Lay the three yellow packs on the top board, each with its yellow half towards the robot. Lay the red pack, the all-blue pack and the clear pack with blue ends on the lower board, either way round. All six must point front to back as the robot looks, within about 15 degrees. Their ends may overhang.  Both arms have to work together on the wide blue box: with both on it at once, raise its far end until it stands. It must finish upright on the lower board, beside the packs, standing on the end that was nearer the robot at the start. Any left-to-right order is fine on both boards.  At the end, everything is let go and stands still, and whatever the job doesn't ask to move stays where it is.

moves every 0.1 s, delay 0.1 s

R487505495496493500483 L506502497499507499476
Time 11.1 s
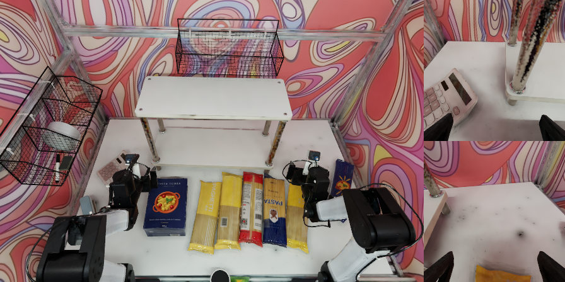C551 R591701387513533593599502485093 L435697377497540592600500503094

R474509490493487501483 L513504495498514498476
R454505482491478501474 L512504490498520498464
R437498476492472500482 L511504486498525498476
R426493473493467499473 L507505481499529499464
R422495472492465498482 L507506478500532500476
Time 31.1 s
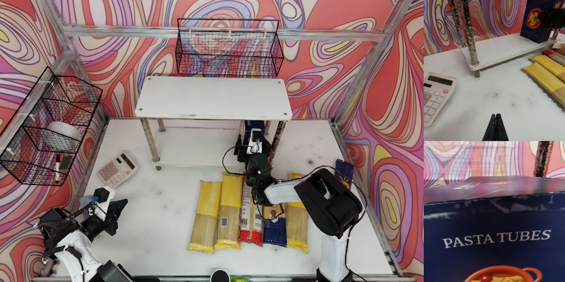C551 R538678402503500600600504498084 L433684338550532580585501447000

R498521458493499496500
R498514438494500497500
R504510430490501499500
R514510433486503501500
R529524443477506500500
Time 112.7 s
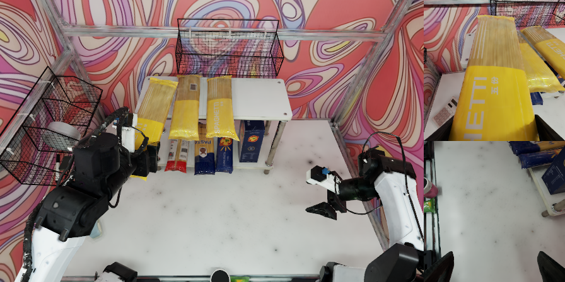C551 R574672336432571518526501597093 L457623351515540590599500483077

L481477510511485498490
L482478509511486499490
L483478509511487499490
L483478509511487499490
L484479509511487499490
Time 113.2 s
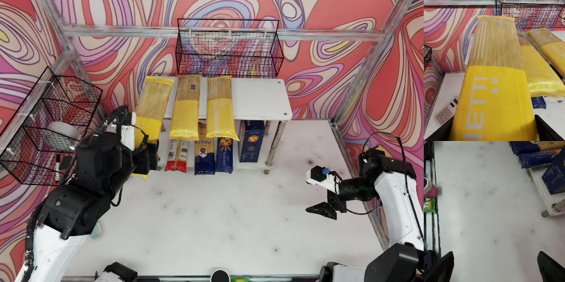C551 R574672336432571518526501597093 L456623352512538592599500487077

L485483507509489500490
L487487505507491500490
L488493503504493501490
L491497501502494501490
L494500500500496501490
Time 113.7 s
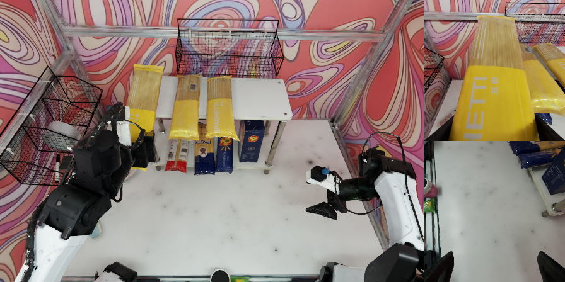C551 R574672336432571518526501597093 L454618354505530595600499495077

L496501499
hold
L501502499
L501501499
L501501499
L505502506499503500490
L508502513498505499490
L508509527494505500490
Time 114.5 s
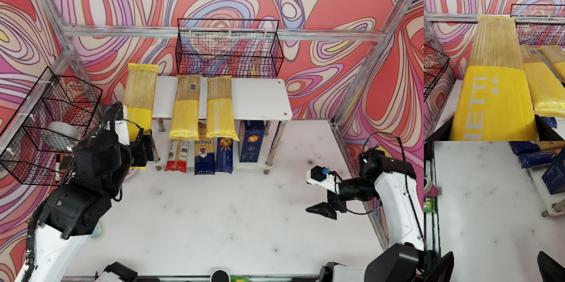C551 R574672336432571518526501597093 L452618355502530595600500498077

L507514539491504500490
L504514549488502500490
L504512551486502500490
L503511549487502499490
L501514544488501499490
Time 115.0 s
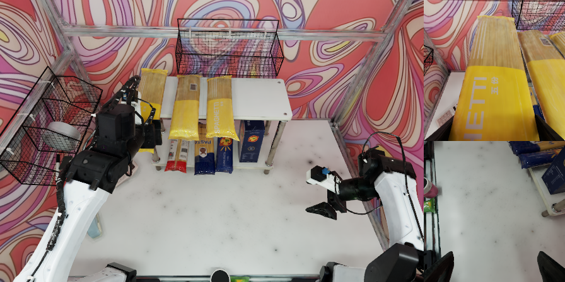C551 R574672336432571518526501597093 L454627376502547588600500498077

L500518528490502500490
L499520516492502500490
L499519503494502500490
L498517499495501500490
L498515498496501500490
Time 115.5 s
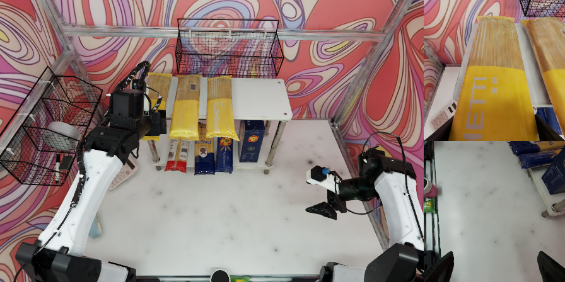C551 R574672336432571518526501597093 L454634384502555583600500498077

L498512498497501500490
L498511497496501501517
L498511495496501501517
L498512494495501501514
L497523491490501502500
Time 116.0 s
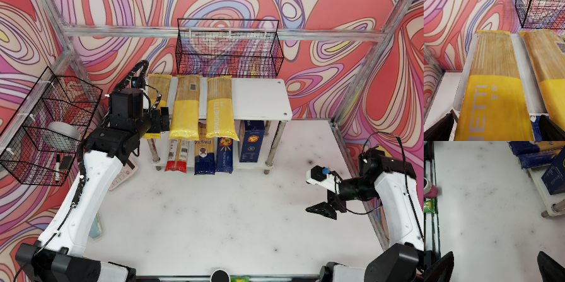C551 R574672336432571518526501597093 L455631386503548587600498498092

L497526484487501502500
L497522479487501502500
L498513467487501503500
L497503456488501502500
L496498447489500502500
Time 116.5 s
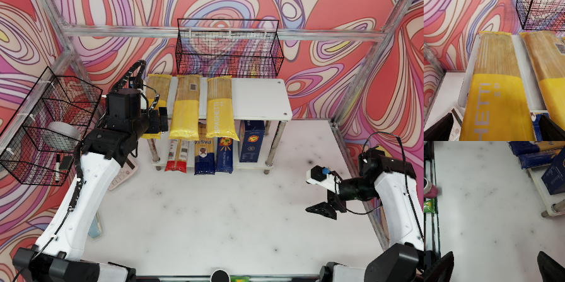C551 R574672336432571518526501597093 L453630384502549587600498498093

L497495442489500502500
L498502439489500503500
L496511439487499503500
L496519446487498504500
L496524454486498504500
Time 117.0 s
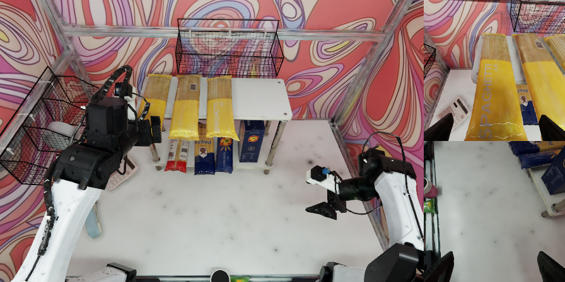C551 R574672336432571518526501597093 L453619363504547588600497497093

L497528466486499504500
L498531476486499504500
L498532484486499504500
L499531488486499505500
L498529490487499505500
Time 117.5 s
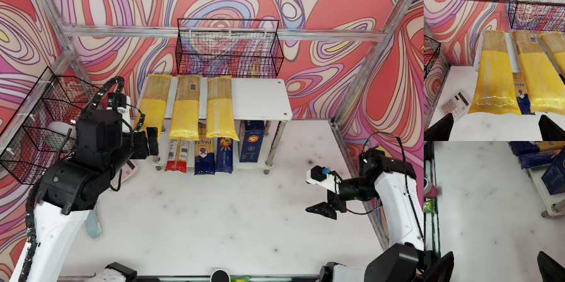C551 R574672336432571518526501597093 L453619356505547588600496497093

L498528491487499505500
L498527491488500505500
L498527491488500504500
L498525492488500504500
L498521493490500503500
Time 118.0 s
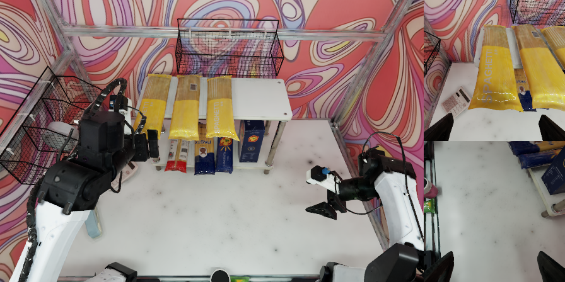C551 R574672336432571518526501597093 L453621355504550586600497497093

L499515495493500503500
L499510497495500502500
L499506498497500501500
L499503500
hold
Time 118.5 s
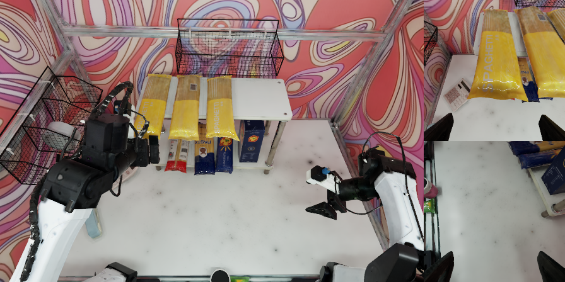C551 R574672336432571518526501597093 L453626353502557582600500497093

hold
hold
hold
hold
hold
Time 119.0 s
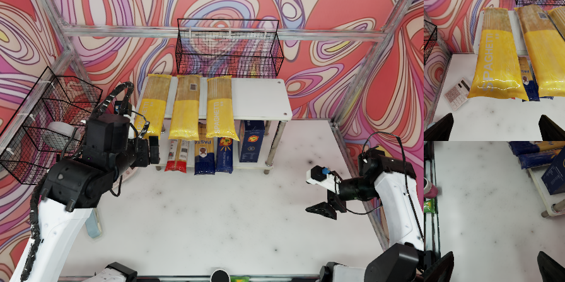C551 R574672336432571518526501597093 L453626353502557582600500497093

hold
hold
hold
hold
hold
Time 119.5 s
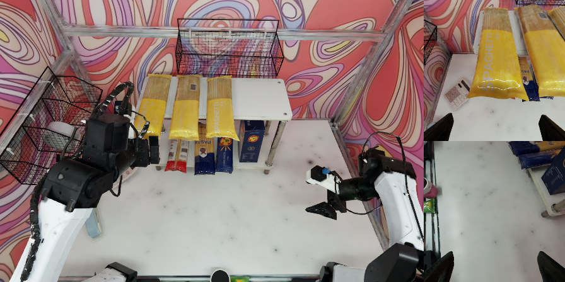C551 R574672336432571518526501597093 L453626353502557582600500497093

hold
hold
hold
hold
hold
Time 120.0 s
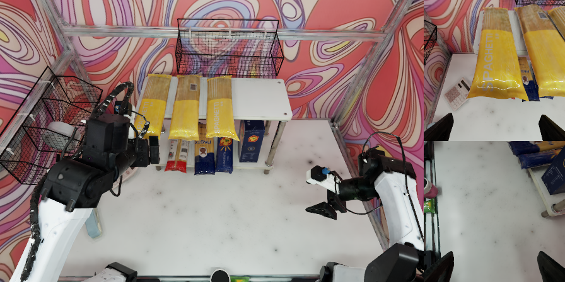C551 R574672336432571518526501597093 L453626353502557582600500497093

done
